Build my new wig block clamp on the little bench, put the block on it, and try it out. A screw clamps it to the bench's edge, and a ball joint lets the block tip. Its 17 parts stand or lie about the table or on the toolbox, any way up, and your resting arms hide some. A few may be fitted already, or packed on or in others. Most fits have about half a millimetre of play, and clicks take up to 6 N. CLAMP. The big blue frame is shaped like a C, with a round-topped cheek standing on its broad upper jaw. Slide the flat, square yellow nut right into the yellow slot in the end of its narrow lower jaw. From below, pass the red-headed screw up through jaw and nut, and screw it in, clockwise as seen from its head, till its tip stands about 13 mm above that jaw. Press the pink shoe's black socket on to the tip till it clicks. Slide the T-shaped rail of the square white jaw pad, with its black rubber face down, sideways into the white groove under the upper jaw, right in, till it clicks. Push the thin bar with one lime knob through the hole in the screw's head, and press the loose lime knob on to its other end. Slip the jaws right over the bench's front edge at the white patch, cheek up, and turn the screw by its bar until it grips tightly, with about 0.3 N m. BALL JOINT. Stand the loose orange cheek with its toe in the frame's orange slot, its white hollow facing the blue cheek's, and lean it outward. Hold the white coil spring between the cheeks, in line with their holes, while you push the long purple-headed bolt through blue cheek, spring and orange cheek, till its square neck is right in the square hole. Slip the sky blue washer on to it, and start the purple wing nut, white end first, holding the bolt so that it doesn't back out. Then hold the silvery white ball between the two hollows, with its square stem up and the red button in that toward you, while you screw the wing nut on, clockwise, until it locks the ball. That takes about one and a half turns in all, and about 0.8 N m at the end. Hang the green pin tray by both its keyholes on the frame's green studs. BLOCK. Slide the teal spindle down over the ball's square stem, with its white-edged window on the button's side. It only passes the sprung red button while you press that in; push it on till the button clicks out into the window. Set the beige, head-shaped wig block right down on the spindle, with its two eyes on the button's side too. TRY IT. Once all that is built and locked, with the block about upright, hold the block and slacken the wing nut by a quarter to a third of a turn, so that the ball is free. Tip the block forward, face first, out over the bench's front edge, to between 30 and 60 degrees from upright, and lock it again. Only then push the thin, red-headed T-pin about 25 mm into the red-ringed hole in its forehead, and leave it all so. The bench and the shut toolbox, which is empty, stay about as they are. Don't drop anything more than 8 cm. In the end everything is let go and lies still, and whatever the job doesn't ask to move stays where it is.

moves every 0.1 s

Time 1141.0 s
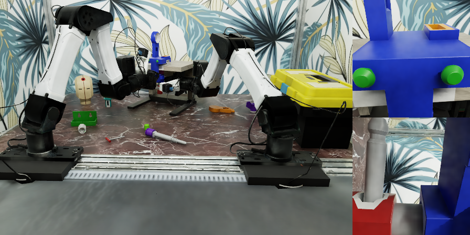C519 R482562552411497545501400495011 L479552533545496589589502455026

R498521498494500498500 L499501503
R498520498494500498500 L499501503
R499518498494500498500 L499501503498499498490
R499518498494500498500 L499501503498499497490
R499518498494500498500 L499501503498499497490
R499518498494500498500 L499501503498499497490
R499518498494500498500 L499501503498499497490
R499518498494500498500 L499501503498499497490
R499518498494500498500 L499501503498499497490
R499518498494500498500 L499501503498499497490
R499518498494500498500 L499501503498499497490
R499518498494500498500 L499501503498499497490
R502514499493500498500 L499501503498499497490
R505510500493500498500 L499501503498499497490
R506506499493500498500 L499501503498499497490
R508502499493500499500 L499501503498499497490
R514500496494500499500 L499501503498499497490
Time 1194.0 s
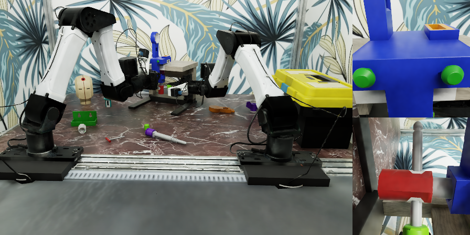C519 R490568548411507545494400502017 L480552533542494591591500458026

R500499500501500501494 L500502501
R495500501500499500504
R491502501
R488502503499498500500
R485502504
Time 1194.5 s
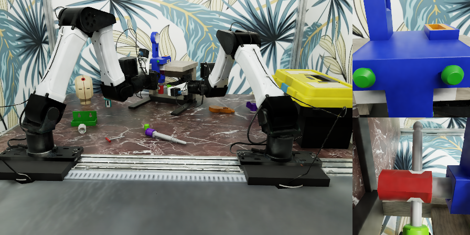C519 R489568548411507545493400503016 L480552533542494591591500458026

R483502505
R481502505501497500500
R479501505502497501500
R479501505502497501500 L503501499
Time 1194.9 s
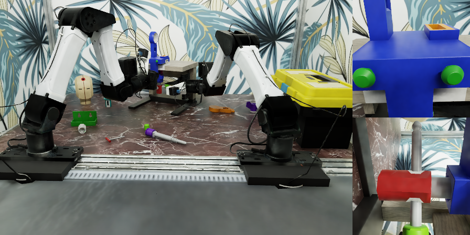C519 R487568549410508543493400503016 L478552534539494592592500461026

R482501503502498501500 L505501498
R484501502 L506501497499503500490
R486501501 L507501496499504500490
R486501501 L507501496499504500490
R497497498504501501500 L507501497499503500490
R508494495506504502500 L507501497499503500490
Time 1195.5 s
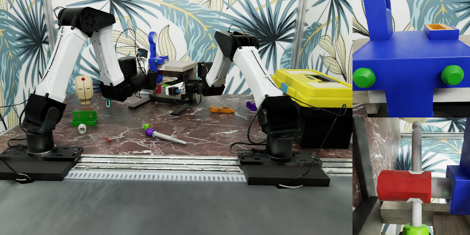C519 R487568550410507542494400502016 L478552535539494592592500461026

R516494488506505503500 L507501497499503500490
R522493482506506503500 L506501497499503500490
R521493475504506503500 L504501498
R517493467503504503500
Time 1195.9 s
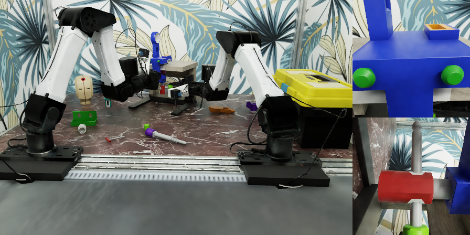C519 R493567546415503552495400498016 L482552532545494589589497455026

R509494462504502502500 L495501503500498503490
R499495456505500501500 L489501506500494503490
R487496452506496500500 L484501509501492502490
R477497449506492500500 L482501511501491502490
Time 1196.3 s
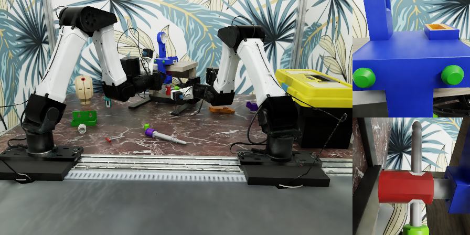C519 R499567541424501565495400496016 L487552529552495585585497448026

R470499448505487499500 L478501513501489502490
R465500446505483498490 L476501515501488502490
R462502445504480498490 L476501515501488502490
R459503444503478498490 L476501516501487502490
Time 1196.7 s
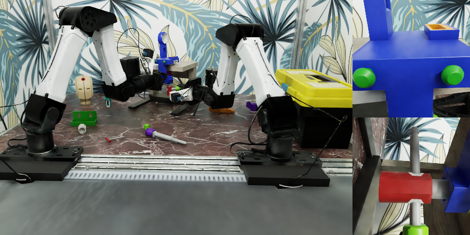C519 R501567539430499572494400494016 L488552529554495584584497446026

R457503444502476498490 L475501517501486502490
R455504442502474497490 L474501517501486502490
R454504444502473497490 L474501518501486502490
R453505442502471497490 L473501518501485502490
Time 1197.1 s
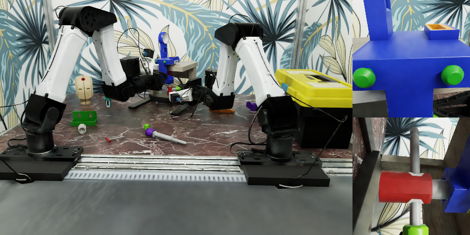C519 R502567538434499575493401492016 L488552528554495584584497445026

R452505443501471497490 L473501519501485502490
R452505443501470497490 L473501519501485502490
R452505444500470498490 L473501519501485502490
R451505444500469498490 L473501519501485502490
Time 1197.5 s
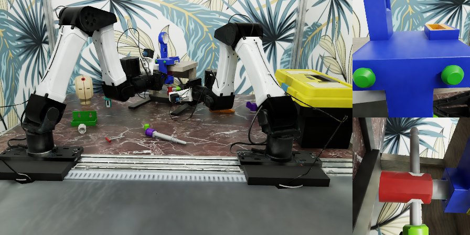C519 R502567538435498576493401492016 L488552528555495584584497445026

R452505444500469498490 L472501519501485502490
R452505444500469498490 L472501519501485502490
R452505444500469498490 L472501519501485502490
R452505444500469498490 L472501519501485502490
R451505444500469498490 L473501519501485502490
R451505444500469498490 L473501519501485502490
R451505444500469498490 L472501519501485502490
R452505444500469498490 L472501519501485502490
R452505444500469498490 L472501519501485502490
R500500500500500500490 L472501519501485502490
L473501519501485502490
R497500498 L473501519501485502490
R496500496 L473501519501485501490
R497500496 L473501518501485501490
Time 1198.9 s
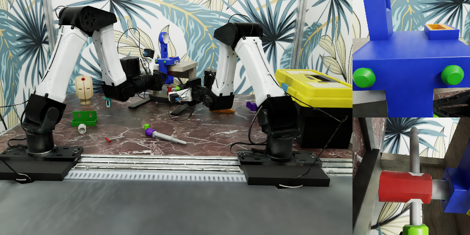C519 R501567538435499576493401492016 L488552528554495584584499445026

R497500496 L474501518500486500490
R497500496 L474501518500486500490
R497500496 L474501518500486500490
R497499496 L479501515500488500490
R497500496 L483501512500490501490
R497500496 L482501512500490501490
R497500496 L485501510500492501490
R497500496 L487501508500493501490
R497500496 L488501508500493501490
R498500496 L490501506500494501490
R498500496 L492500504500495501490
R498500496 L492500504500495501490
R498500496 L494500503500497501490
R498500496 L496500501500498502490
R498500496 L496500501
R497500497 L496500501500497502490
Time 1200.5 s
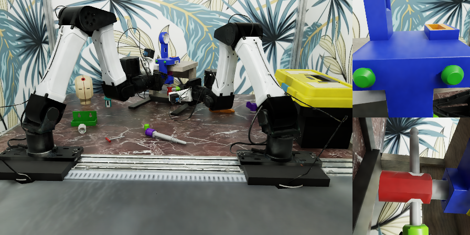C519 R502567538435499576493401492016 L488552528555495583584499445026

R497500497 L496500501500497501490
R497499497 L495500502500497501490
R497500497 L495500502500497501490
R497500498 L495500502500497501490
R497500498 L495500502500497501490
R497500498 L495500502500497501490
R497500498 L495500502500497501490
R497500498 L495500502500497501490
R497499498 L495500502500497501490
R497500498 L495500502500497501490
R497500498 L495500502500497501490
R497500498500499500519 L495500502500497501490
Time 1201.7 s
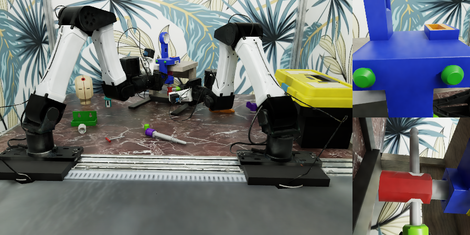C519 R501567537434498575493401492018 L488552528555496583583500445026

R497500498500499500519 L495500502500497501490
R499500500500500500514 L495500502500497501490
R510504511497507499500 L495500502500497501490
R515506515497510499500 L495500502500497501490
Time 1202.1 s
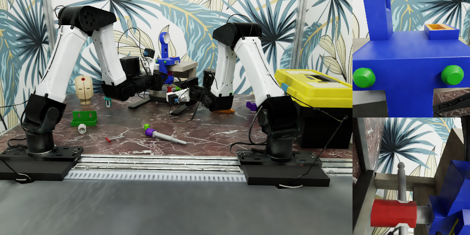C519 R497565533427496568495401488034 L488552528555496583583500445026

R515505515497510499500 L495500502500497501490
R512505513497509499500 L496500501500497500490
R511505512497508499500 L496500501
R509503510498507500500 L496500501
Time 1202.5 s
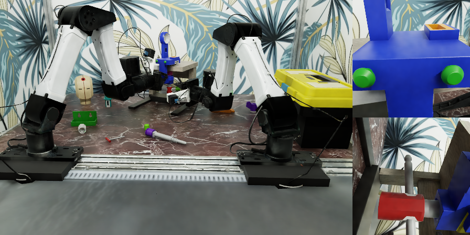C519 R498567534430498571494401491034 L488552528555496584584501445026

R507500508499505500500 L496500501
R504498505 L496500501
R501498502 L497500501
R500498500 L497500501
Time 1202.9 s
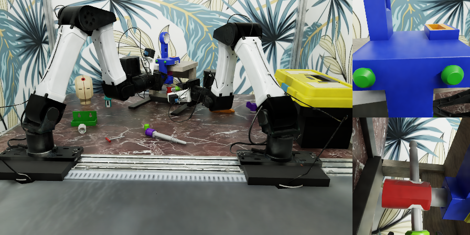C519 R500567536433499574493401492034 L488552528554496584584501446026

R499497499 L497500501
R499498499 L497500501
R499498499 L497500501
R499498499 L498500501
R499498499
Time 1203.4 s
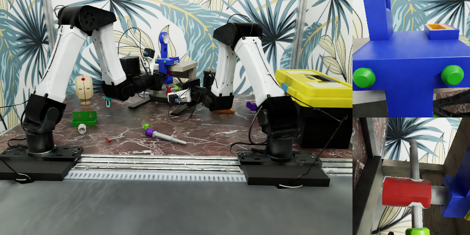C519 R500567536433499574493401492034 L488552528553496584585501447026

R499498499
R499498499
R499498500
R499499499499500501500
R498500499496501502500
R497501498495501503500
R496502497493501503500
R497504497492501503500
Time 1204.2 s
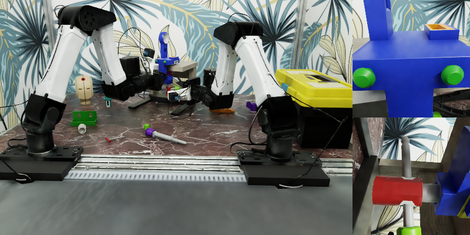C519 R500566537434499575495400494034 L488552528553496585585501447026

R496506495491501503500
R494507494491500503500
R493508492491500503500
R493509492492500502500
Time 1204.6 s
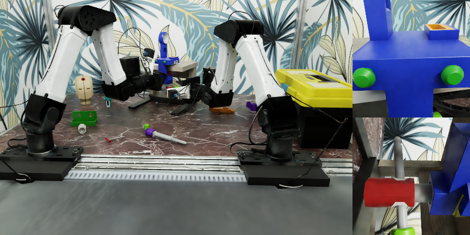C519 R500565537434500575499400499034 L488552528553496585585500447026

R495509493494500501500
R496508494495500500500
R497508494496500500500
R497508494496500500500
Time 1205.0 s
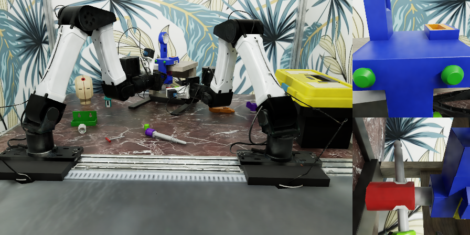C519 R499565536434501575499400501034 L488552528553496585585500447026

R497507495496499499500
R498506497
R500503499
hold
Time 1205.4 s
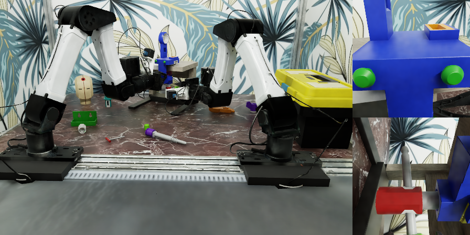C519 R498567535434504575499400504034 L488552528553496585585500447026

hold
hold
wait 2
R500499500501500500495
R500499500501500500495
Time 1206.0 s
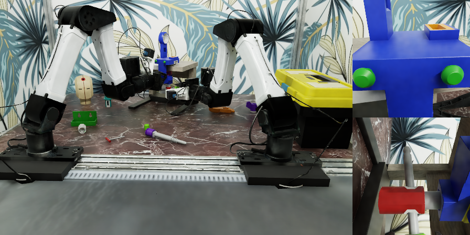C519 R498567535434504575499400504031 L488552528553496585585500447026

R500499500501500500495
R500499500501500500495
R500499500501500500495
R500499500501500500495
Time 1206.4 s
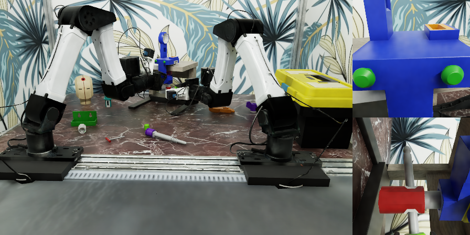C519 R498567535434504575499400504024 L487552528553496585585500447026

R500499500501500500495
R500499500501500500495
R500499500501500500495
R500500500501500500495
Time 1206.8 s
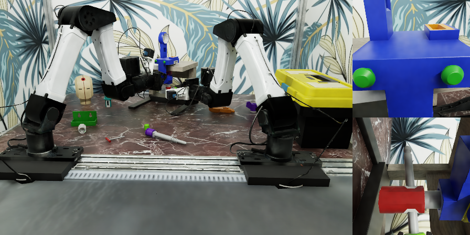C519 R498567535434504575499400504019 L487552528553496585585500447026

R500499500501500500495
R500500500501500500495
R500499500501500500509
hold
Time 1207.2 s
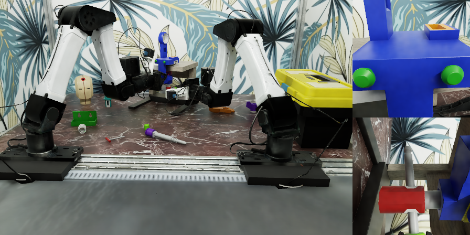C519 R498567535434504575499400504018 L487552528553496585585500447026

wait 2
R501501500500498499500
R501502501499495498500
R502502502499494498500
R499502501498492498500
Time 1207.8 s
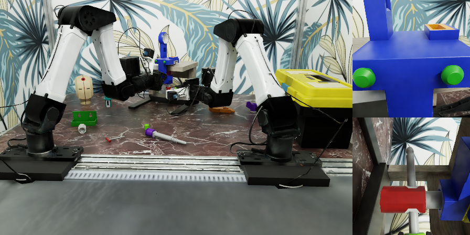C519 R499567535432505574497400504018 L487552528553496585585500447026

R499501503498492499500
R500500506499492499500
R500500507499493499500
R501501508499493499500
